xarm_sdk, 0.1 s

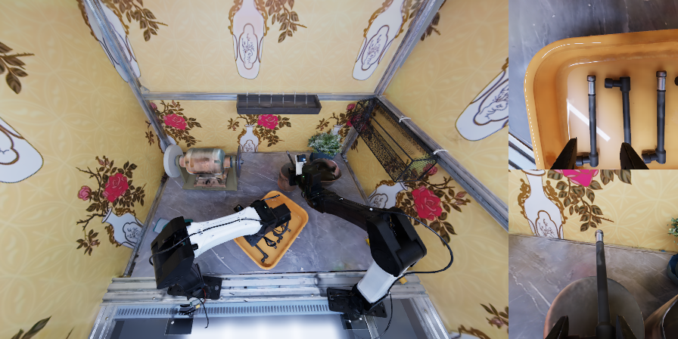R 493 -81 174, 91 24 -35, 27 -96 3, 36. L 189 94 108, 17 18 -97, 77 -64 1, 32. Camera -45 74 796, 64 5 -77, 8 -100 0
right.set_servo_cartesian([493.4, -80.7, 174.2, 175.4, -69.7, 19.7])
right.set_gripper_position(347)
left.set_servo_cartesian([188.5, 94.4, 107.9, 179.3, -14.4, 50.2])
left.set_gripper_position(310)

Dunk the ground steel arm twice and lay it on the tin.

right.set_servo_cartesian([503.7, -76.0, 161.9, 180.4, -70.7, 15.0])
right.set_gripper_position(0)
left.set_servo_cartesian([193.2, 92.2, 71.1, 177.6, -13.7, 50.6])
